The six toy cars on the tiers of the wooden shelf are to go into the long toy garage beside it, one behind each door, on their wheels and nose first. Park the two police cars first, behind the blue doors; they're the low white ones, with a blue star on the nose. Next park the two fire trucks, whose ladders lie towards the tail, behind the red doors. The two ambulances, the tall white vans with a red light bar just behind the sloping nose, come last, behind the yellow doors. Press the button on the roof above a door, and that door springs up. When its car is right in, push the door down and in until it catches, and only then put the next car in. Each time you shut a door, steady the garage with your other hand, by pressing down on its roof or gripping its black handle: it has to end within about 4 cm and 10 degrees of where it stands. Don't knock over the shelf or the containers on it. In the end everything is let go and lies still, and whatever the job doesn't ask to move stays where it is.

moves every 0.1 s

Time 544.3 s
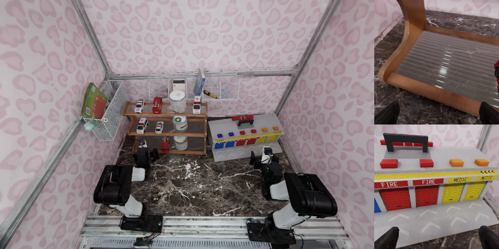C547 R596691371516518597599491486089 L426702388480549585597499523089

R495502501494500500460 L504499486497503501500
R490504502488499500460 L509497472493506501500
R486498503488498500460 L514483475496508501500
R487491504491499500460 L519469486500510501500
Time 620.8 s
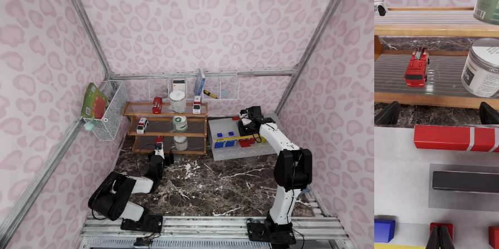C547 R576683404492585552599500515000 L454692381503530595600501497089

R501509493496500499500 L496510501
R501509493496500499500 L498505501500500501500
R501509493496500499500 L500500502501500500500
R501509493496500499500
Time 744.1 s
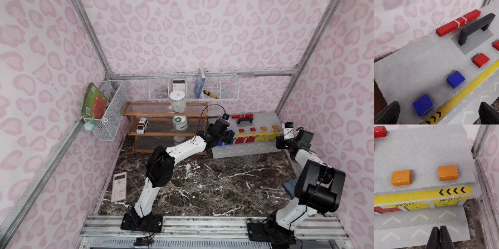C547 R625684391500558582600504498000 L545672397542555572585503448088

R504469499488505499500 L487485462504495496500
R504471501488506499500 L488483460504495495500
R504474504487506499500 L486482459505495495500
R502487501489505500500 L488482471504496495500
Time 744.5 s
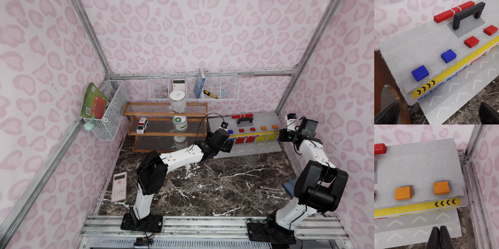C547 R627673394503563577600502494000 L541672383540553574587504450088

R502496504487506501500 L485482472504496495500
R502500506486506502500 L481485472504497496500
R503493514486507501500 L475489464504497497500
R502491509490506501500 L483487473503498497500
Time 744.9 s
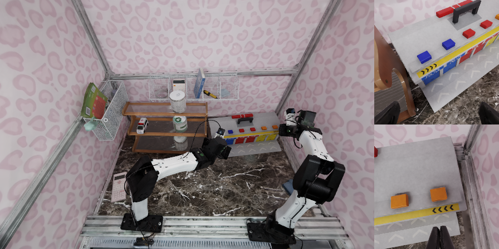C547 R628672398505572570600502491000 L535671374540551576587504452088

R501495508490506500500 L477485485504497496500
R501500508489505501500 L467487496504497497500
R502500515488505500500 L455492497504496499500
R500500510491504500500 L466490499504497499500
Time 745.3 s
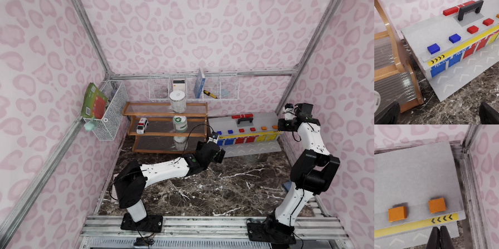C547 R629672404507577564599501488000 L526669370539549578588504453088

R500500510492505500500 L467487504504498498500
R500501511492505500500 L465490506503499498500
R503498519494505499500 L459495505
R501505516495504499500 L457494505502500499500
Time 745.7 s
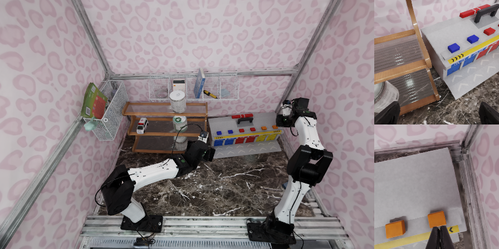C547 R630672410508580560599500486000 L513668372536546581590504457088

R500512510495503499500 L460492504503501498500
R501514507496503499500 L460494504502501499500
R501513504498503499500 L460494504502501499500
R500512501 L460494504502502499500
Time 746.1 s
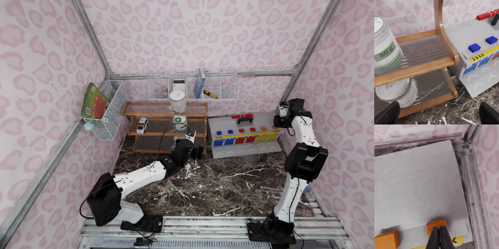C547 R630679412508583556599500485000 L498666375534544583592503461088

R499512499 L461495503503502499500
R498514496498501500500 L461496503503502499500
R497509495496501500500 L462496503503502499500
R496515491493501502500 L464495504503503499500
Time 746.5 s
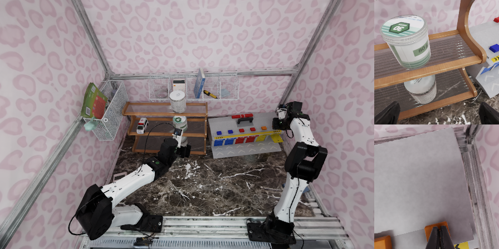C547 R630683412508583555599501485000 L483665378531542586594503465088

R496515491493501502500 L464494504503503499500
R496514491493501501500 L465494503503504499500
R496514491493501501500 L465495502503504499500
R496514491493501501500 L465496502503504499500
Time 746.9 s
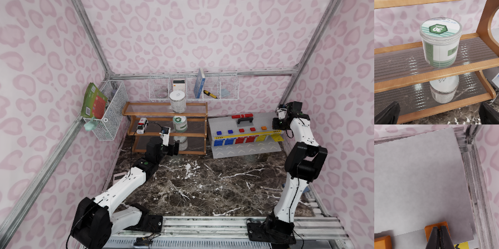C547 R630683412508583555599501485000 L468663380528539588595502469088

R497514491493501501500 L466496503503504499500
R497514491493501501500 L467495503504504499500
R496514491493500502500 L482496501503505499500
R496514492494500502500 L482496501503505499500
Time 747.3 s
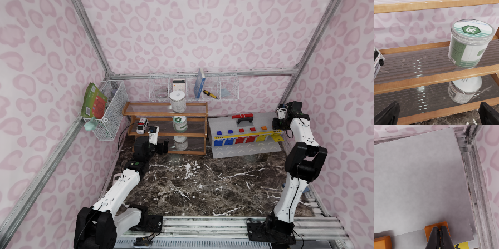C547 R630683412508583555599500485000 L455662383525537590596502472089

R496512493494500502500 L478495502503505499500
R496512493494500502500 L467496504503503499500
R496512493495500502500 L477496502503503499500
R496512493495500502500 L481495502504505500500
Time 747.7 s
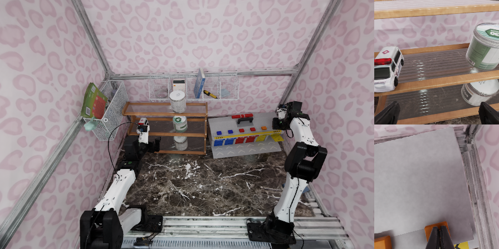C547 R630683412508583555599500485000 L444661385522535591597501476089

R496512493495500502500 L478494504504504500500
R497512493495500502500 L469494507504503500500
R497512493495500502500 L476496507503503500500
R496512493495500502500 L479492512503504500500
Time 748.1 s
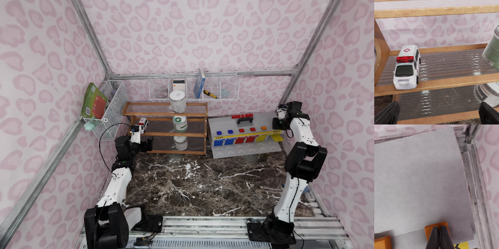C547 R630683412508583555599500485000 L432662387520533592598500479089

R496512493495500502500 L478486517505504500500
R496512493495500502500 L473482521506502500500
R497512493495500502500 L479483517506502500500
R496512493495500502500 L486485517505502500500
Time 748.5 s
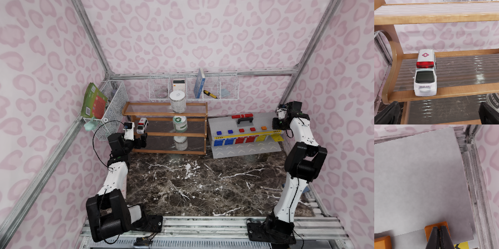C547 R630683412508583555599500485000 L423661392518531593598499482089

R496512493495500502500 L490486517504502500500
R496512493495500502500 L490487517503501500500
R497512493495500502500 L490489515503500500500
R497512493495500502500 L492490512
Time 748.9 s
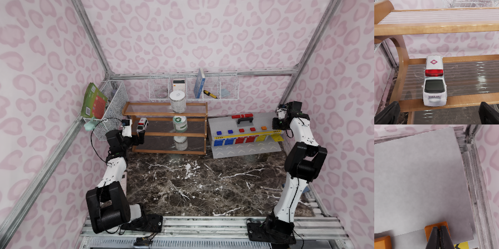C547 R630683412508583555599500485000 L419660397516530594599500483089

R496512493495500502500 L493490511502500499500
R496512493495500502500 L493491510
R497512493495500502500 L494491509
R496512493495500502500 L497495505501500499500
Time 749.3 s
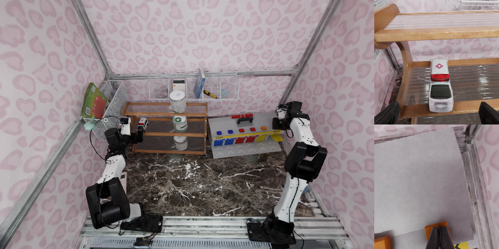C547 R630683412508583555599500485000 L418659399515530594599500484089

R496512493495500502500 L500499501500500499500
R496512493495500502500
R497512493495500502500
R496512493495500502500 L502499500
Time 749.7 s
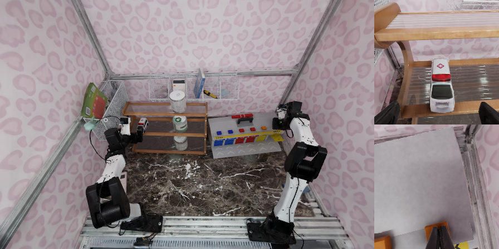C547 R630683412509583555599500485000 L417659399515530594599500485089

R497512493495500502500 L502499500
R496512493495500502500 L501499500
R496512493495500502500
R496512493495500502500
R496512493495500502500 L502499500
R496512493495500502500 L502499500
R496512493495500502500
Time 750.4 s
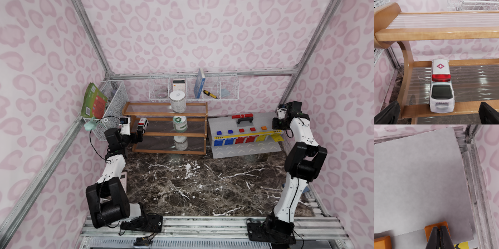C547 R630683412509583555599500485000 L417659399515530594599499485089

R497497493496500502500 L503503509499500500486
R498482494498500501500 L506507519498499500486
R499481494 L504507519498499500491
R501468498 L504509524499498501500
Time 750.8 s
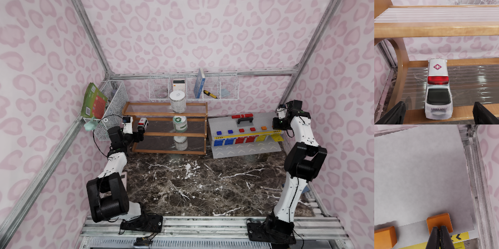C547 R629682409507587550599501485000 L419662403516532593599498484075

R503456502504500498500 L502509525500496501500
R504457505506500498500 L501505522501496501500
R504463505508500497500 L500509521501497501500
R504472506508500497500 L498511520502497501500
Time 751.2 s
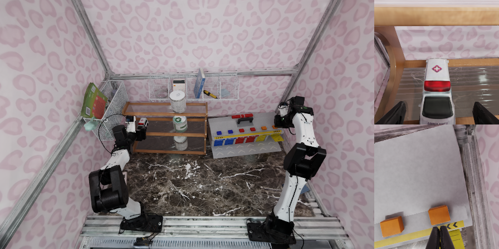C547 R629677408506588547599501484000 L420666408514534593599498486075

R505476508509500497500 L498511520502498501500
R505474510510500497500 L500511518
R506474511511500497500 L499503513502499501491
R506474511510500497500 L499496509503499502491
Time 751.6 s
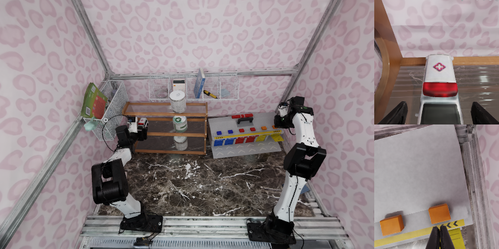C547 R629677408506588546599501484000 L420671411514534593599497486071

R504475510509500497500 L499493507502499502495
R502478507508499497500 L500495506
R502481505506500498500 L500496505
R501486502504500499500 L500498505
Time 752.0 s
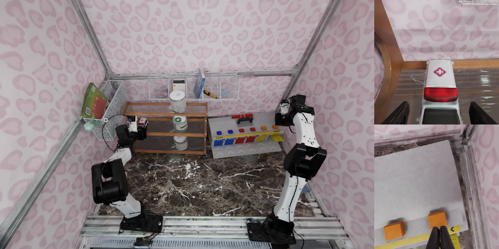C547 R630673410508585552599500484000 L420670412513532594599499486066

R499491500 L500499504500499501488
R499495499 L499501503500499500488
R499497499 L500503501500499500493
R499498499 L500502500
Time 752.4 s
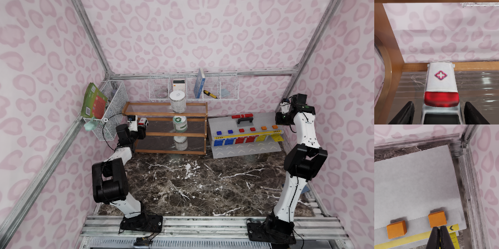C547 R630671410509584553599500484000 L420670413512532594599499487055

hold
hold
L500501499500500500460
L500502499499501500460
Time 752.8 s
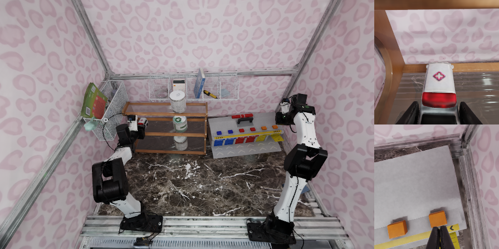C547 R630671410509584553599500484000 L420669413512532594599500488044

L500502499499501500460
L500502499499501500460
L500502499499501499460
R494499489503492502540 L501494489498502499490
